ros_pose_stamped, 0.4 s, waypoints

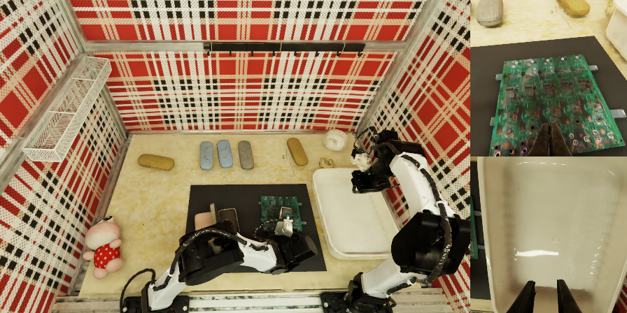R 314 -361 174, 16 2 -99, 9 -100 0, 19. L 252 -109 45, 87 -16 -47, -18 -98 1, 3. Camera -128 80 895, 64 -3 -77, -2 -100 1
right_pose: {position: {x: 0.3138, y: -0.3606, z: 0.1744}, orientation: {x: -0.996, y: -0.046, z: -0.079, w: 0.005}}
right_gripper: {position: 0.0195}
left_pose: {position: {x: 0.2521, y: -0.1088, z: 0.0449}, orientation: {x: 0.854, y: -0.074, z: 0.514, w: 0.048}}
left_gripper: {position: 0.0035}

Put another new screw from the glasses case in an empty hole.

right_pose: {position: {x: 0.3138, y: -0.3606, z: 0.1744}, orientation: {x: -0.996, y: -0.046, z: -0.080, w: 0.006}}
right_gripper: {position: 0.0199}
left_pose: {position: {x: 0.2501, y: -0.1066, z: 0.0291}, orientation: {x: 0.858, y: -0.082, z: 0.507, w: 0.034}}
left_gripper: {position: 0.0000}
